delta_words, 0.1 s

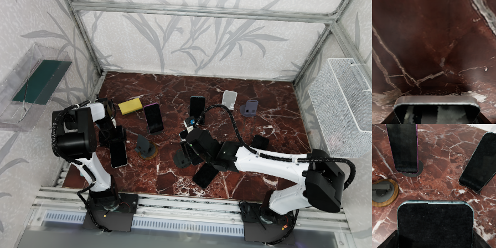R 30 734 408, -35 63 69, 88 -2 47, 71. L -310 883 461, 7 99 -7, 96 -5 27, 71. Camera 898, 1 84 55, 100 -1 0

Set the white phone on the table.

R left 32 up 7 away 16 tipaway 10 cw 2 tipleft 7 close 41 L left 3 down 4 near 19 tipnear 4 ccw 1 tipleft 1 close 41
